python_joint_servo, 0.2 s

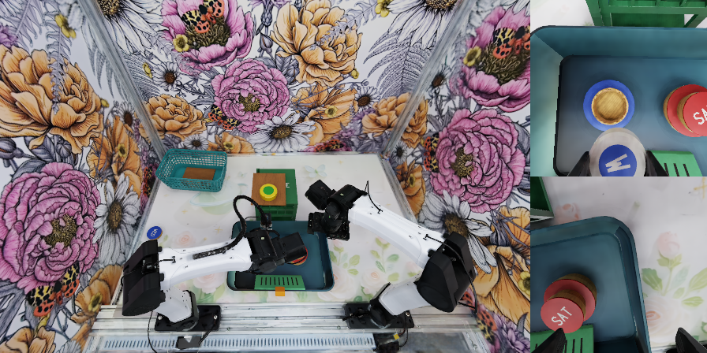R joints 37 86 70 -68 4 49, 228 -148 146, 13 -1 -99, -21 -98 -2, 82. L joints -70 87 67 -60 -28 -68, 171 52 149, 50 2 -87, 0 -100 -2, 41. Camera -133 47 886, 64 1 -77, -1 -100 -2
right.servo_j([0.648, 1.499, 1.227, -1.194, 0.077, 0.848])
right.gripper.move(0.082)
left.servo_j([-1.229, 1.516, 1.164, -1.039, -0.496, -1.180])
left.gripper.move(0.041)

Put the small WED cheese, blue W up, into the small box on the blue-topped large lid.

left.servo_j([-1.268, 1.473, 1.102, -1.042, -0.534, -1.248])
left.gripper.move(0.030)
